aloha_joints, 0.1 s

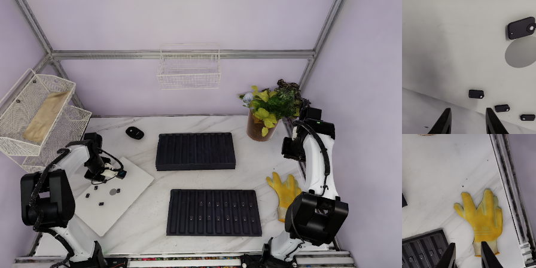R joints -19 92 94 -75 0 -1, 331 -410 212, 28 -9 -96, -30 -95 0, 27. L joints 7 103 72 -53 -5 109, 344 362 52, 9 10 -99, -97 22 -6, 33. Camera -121 -55 905, 63 -2 -77, -2 -100 0
[0.117, 1.801, 1.263, -0.932, -0.090, 1.907, 0.36, -0.333, 1.612, 1.644, -1.300, -0.006, -0.017, 0.29]

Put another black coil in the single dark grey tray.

[0.125, 1.801, 1.257, -0.925, -0.084, 1.926, 0.36, -0.333, 1.612, 1.644, -1.300, -0.006, -0.017, 0.29]
